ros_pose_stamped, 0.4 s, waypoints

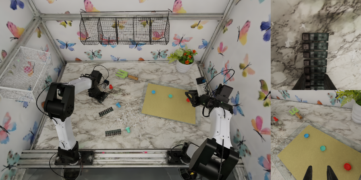R 297 -328 206, 74 44 -51, 43 -89 -13, 23. L 376 210 15, 12 -8 -99, -52 -86 1, 31. Camera -142 -29 878, 57 0 -82, 0 -100 0
right_pose: {position: {x: 0.2967, y: -0.3277, z: 0.2059}, orientation: {x: -0.854, y: -0.162, z: -0.466, w: 0.167}}
right_gripper: {position: 0.0227}
left_pose: {position: {x: 0.3757, y: 0.2100, z: 0.0155}, orientation: {x: 0.961, y: -0.267, z: 0.069, w: 0.023}}
left_gripper: {position: 0.0310}

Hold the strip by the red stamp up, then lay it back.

right_pose: {position: {x: 0.2966, y: -0.3274, z: 0.2060}, orientation: {x: -0.853, y: -0.162, z: -0.467, w: 0.168}}
right_gripper: {position: 0.0222}
left_pose: {position: {x: 0.3654, y: 0.1596, z: 0.1260}, orientation: {x: 0.934, y: -0.312, z: 0.137, w: 0.105}}
left_gripper: {position: 0.0202}
